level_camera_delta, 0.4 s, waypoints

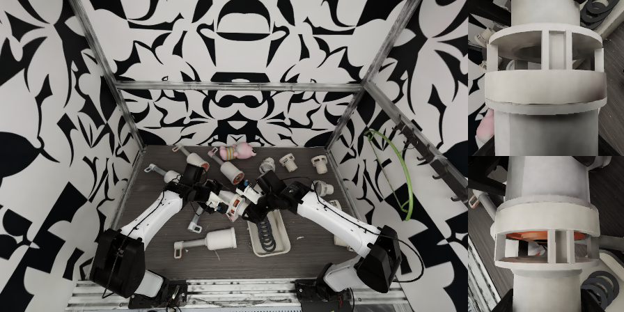R 80 721 336, -51 85 11, 54 22 81, 52. L -17 730 397, 74 64 21, -38 65 -66, 71. Camera 900, 3 76 65, 100 -4 0

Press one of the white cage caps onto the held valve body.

R500500501500500500490 L500500500500500500486
